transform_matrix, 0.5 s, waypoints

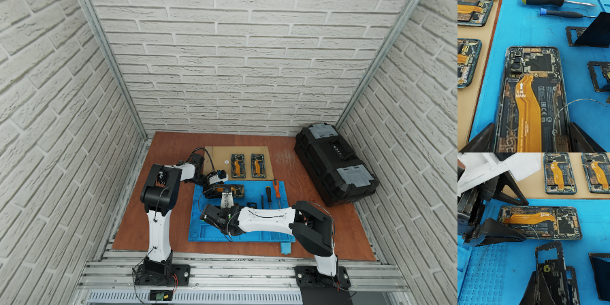R 258 64 78, 75 -1 -66, 2 -100 4, 1. L 365 96 22, -4 -76 -64, -100 0 6, 77. Camera -123 71 894, 64 -1 -77, 1 -100 2
right matrix: 0.661 0.022 0.750 0.258 0.043 -0.999 -0.009 0.064 0.749 0.038 -0.662 0.078; gripper: 0.001
left matrix: 0.049 -0.998 -0.035 0.365 -0.645 -0.004 -0.764 0.096 0.763 0.060 -0.644 0.022; gripper: 0.077

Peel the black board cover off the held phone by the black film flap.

right matrix: 0.635 0.007 0.772 0.258 0.015 -1.000 -0.004 0.059 0.772 0.014 -0.635 0.099; gripper: 0.000
left matrix: 0.015 -1.000 -0.003 0.375 -0.660 -0.008 -0.751 0.100 0.751 0.014 -0.660 0.058; gripper: 0.036
